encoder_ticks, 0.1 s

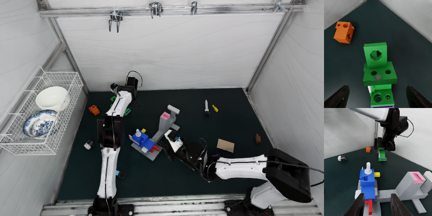R joints 61 88 37 42 17 -3, 257 62 189, 71 69 -16, 70 -70 10, 38. L joints -9 141 130 -55 -34 -49, 573 314 98, 42 51 -75, 75 -67 -3, 88. Camera -129 82 875, 64 -2 -77, -4 -100 -1
2741,3047,2474,2521,2240,2015,38,1942,3655,3532,1425,1659,1493,88

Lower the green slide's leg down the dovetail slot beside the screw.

2741,3047,2474,2521,2240,2015,39,1937,3674,3537,1430,1622,1444,88
